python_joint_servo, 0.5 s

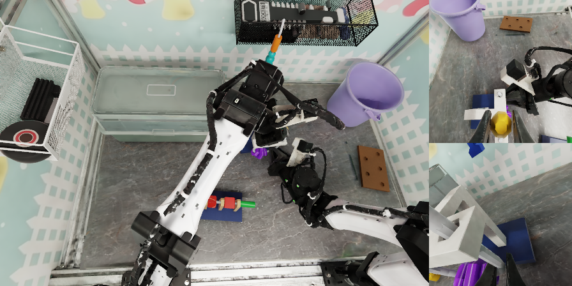R joints 39 104 35 51 24 36, 388 -78 94, 93 24 -28, 10 -89 -44, 9. L joints -33 117 125 -63 35 47, 373 -42 269, 11 -74 -67, -99 -5 -11, 20. Camera 127 179 750, 40 -8 -91, -4 -100 7
right.servo_j([0.679, 1.818, 0.606, 0.889, 0.411, 0.625])
right.gripper.move(0.009)
left.servo_j([-0.572, 2.050, 2.190, -1.094, 0.603, 0.820])
left.gripper.move(0.020)

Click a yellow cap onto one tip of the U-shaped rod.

right.servo_j([0.679, 1.818, 0.610, 0.887, 0.411, 0.625])
right.gripper.move(0.000)
left.servo_j([-0.597, 2.225, 2.378, -1.166, 0.580, 0.723])
left.gripper.move(0.000)
